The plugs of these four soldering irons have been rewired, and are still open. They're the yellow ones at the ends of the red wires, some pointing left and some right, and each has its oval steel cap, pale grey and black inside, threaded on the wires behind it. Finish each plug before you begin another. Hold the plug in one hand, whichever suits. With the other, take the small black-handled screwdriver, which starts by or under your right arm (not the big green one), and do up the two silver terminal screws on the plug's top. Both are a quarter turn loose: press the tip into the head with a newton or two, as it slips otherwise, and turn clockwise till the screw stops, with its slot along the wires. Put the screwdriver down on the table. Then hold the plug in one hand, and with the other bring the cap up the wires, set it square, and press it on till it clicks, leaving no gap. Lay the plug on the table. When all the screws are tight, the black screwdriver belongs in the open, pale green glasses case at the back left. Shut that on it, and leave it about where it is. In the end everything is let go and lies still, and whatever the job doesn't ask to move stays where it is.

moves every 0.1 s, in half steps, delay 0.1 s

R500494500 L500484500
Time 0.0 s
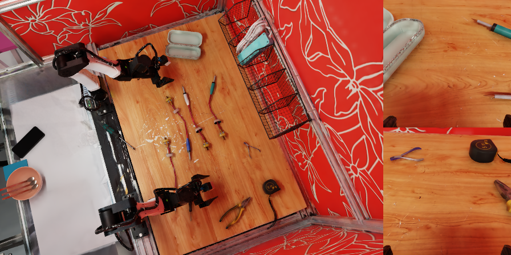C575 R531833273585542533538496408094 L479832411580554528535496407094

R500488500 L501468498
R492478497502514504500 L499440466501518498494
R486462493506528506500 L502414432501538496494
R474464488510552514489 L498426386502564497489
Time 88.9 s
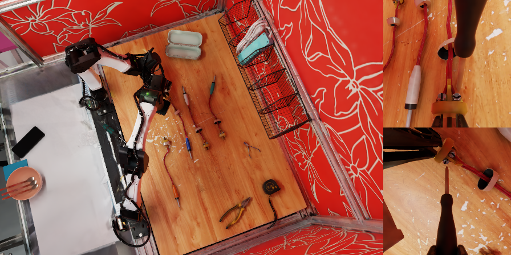C575 R471825361504598518592504460018 L474839382564559450423555467014

R500502507502502501490 L500500500500500500490
R502504508
R502508511 L500500500500500500504
R501508510
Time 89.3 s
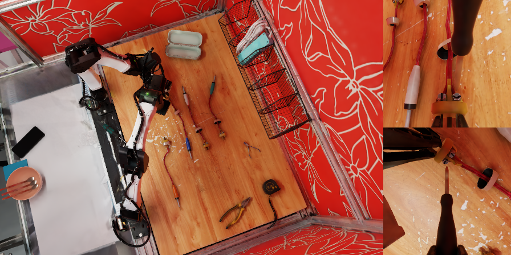C575 R471824361504598518591504460018 L474839382564559450423555467014

R501508510
R502510508 L500500500500500500490
R502510508
R502510508 L500500500500500500504
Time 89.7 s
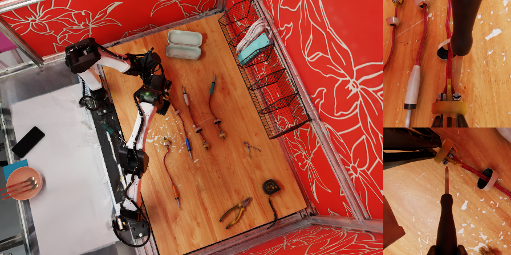C575 R471824361504598518591504459018 L474839382564559450423555467014

R501508510
R502508508
R502510508 L500500500500500500490
R501512506
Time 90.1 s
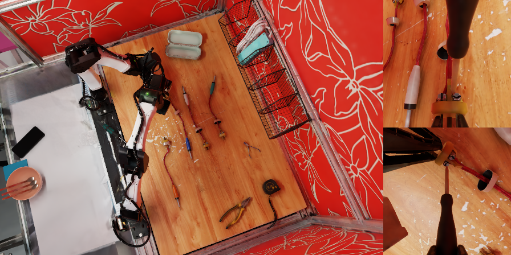C575 R471823362504598519591504459018 L474839382564559450423555467014

R501512503 L500500500500500500504
R500510500
R500504500
L500500500500500500490
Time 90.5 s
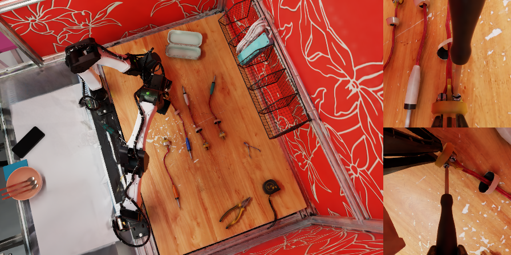C575 R471825362504598519591504459018 L474839382564559450423555467014

hold
R501506503 L500500500500500500504
R501512506
R501512506
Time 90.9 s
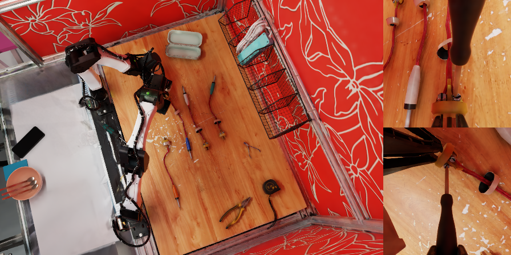C575 R471826363504598519591504459018 L474839382564559450423555467014

R501508503 L500500500500500500490
hold
L501498498498502499504
hold
